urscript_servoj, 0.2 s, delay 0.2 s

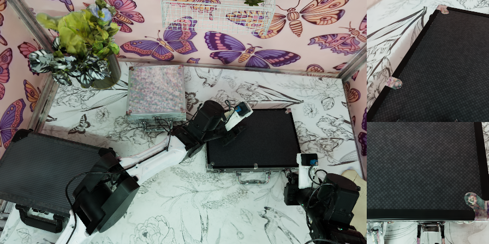R joints -8 73 26 0 -11 -12, 319 -317 66, 69 9 -72, 13 -99 0, 7. L joints -41 143 105 10 17 11, 478 -165 75, 45 -77 -45, -87 -49 -4, 38. Camera 141 -17 775, 42 5 -91, 10 -100 -1
servoj([-0.1383, 1.2719, 0.4579, 0.0001, -0.1893, -0.2008]) # right
rq_move(235) # right
servoj([-0.7183, 2.4879, 1.8361, 0.1695, 0.2991, 0.1997]) # left
rq_move(155) # left

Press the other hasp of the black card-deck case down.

servoj([-0.1418, 1.3551, 0.3919, 0.1554, -0.1916, -0.2028]) # right
rq_move(237) # right
servoj([-0.7202, 2.5096, 1.8263, 0.1196, 0.2951, 0.2024]) # left
rq_move(154) # left
